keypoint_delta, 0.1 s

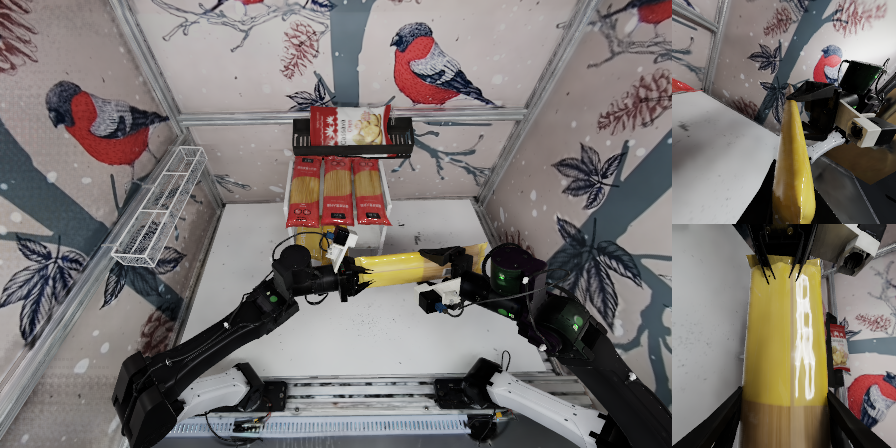R 187 534 312, -65 42 63, -5 -86 51, 75. L 81 540 307, 99 3 16, 15 -51 -85, 18. Camera 900, -1 77 64, 100 1 0

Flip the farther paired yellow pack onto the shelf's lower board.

R498477494492406563503461486 L498473495497509518501481492
